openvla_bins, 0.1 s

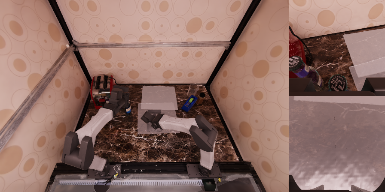R 73 255 907, 3 21 98, 100 -2 -3, 55. L -137 45 884, 20 -28 94, 97 18 -15, 28. Camera 876, 0 -64 -77

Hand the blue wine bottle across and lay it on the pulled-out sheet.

126 134 123 126 128 128 190 128 124 123 129 128 128 0
